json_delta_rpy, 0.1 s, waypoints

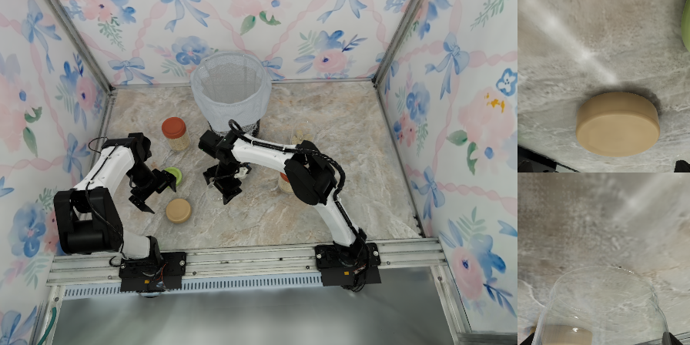R 214 100 48, -27 31 -91, -77 -64 1, 78. L 189 278 74, -18 -20 -96, 76 -65 -1, 92. Camera -181 -6 938, 47 -3 -88, -5 -100 1

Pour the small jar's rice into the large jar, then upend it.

{"right": {"position": {"x": 0.2, "y": 0.0, "z": -4.4}, "rotation": {"roll": 0.1, "pitch": -0.4, "yaw": 0.2}, "grip": 0.74}, "left": {"position": {"x": -0.5, "y": 0.0, "z": -0.5}, "rotation": {"roll": 0.1, "pitch": -0.1, "yaw": -0.3}, "grip": 1.00}}
